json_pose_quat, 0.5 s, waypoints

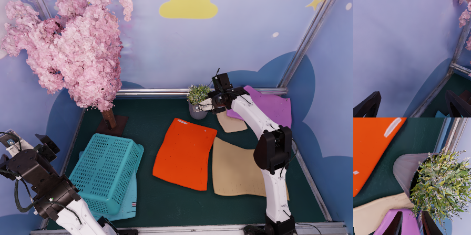R 547 -116 169, 56 18 -80, 76 27 59, 29. L 197 521 362, 67 73 -12, 74 -68 0, 91. Camera -125 78 885, 64 -3 -77, -3 -100 2
{"right": {"position": [0.547, -0.116, 0.169], "rotation": [0.187, 0.550, 0.775, 0.251], "gripper": 0.029}, "left": {"position": [0.197, 0.521, 0.362], "rotation": [0.266, -0.686, -0.301, -0.607], "gripper": 0.091}}

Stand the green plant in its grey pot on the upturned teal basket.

{"right": {"position": [0.574, -0.106, 0.109], "rotation": [0.185, 0.548, 0.776, 0.251], "gripper": 0.030}, "left": {"rotation": [0.266, -0.686, -0.301, -0.606]}}
